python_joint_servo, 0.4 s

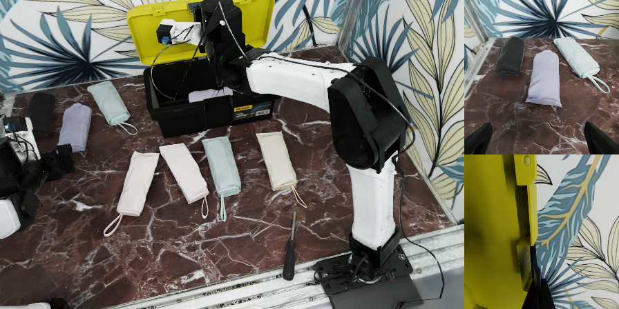R joints 29 114 91 20 27 -89, 564 -80 312, 100 3 -6, 6 0 100, 4. L joints 8 80 31 21 6 3, 390 336 121, 87 0 -49, 1 -100 2, 93. Camera -104 8 722, 54 -12 -83, -23 -97 0
right.servo_j([0.506, 1.984, 1.582, 0.353, 0.477, -1.550])
right.gripper.move(0.004)
left.servo_j([0.139, 1.401, 0.537, 0.361, 0.109, 0.047])
left.gripper.move(0.093)

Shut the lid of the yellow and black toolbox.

right.servo_j([0.569, 1.818, 1.288, 0.475, 0.552, -1.559])
right.gripper.move(0.000)
left.gripper.move(0.094)
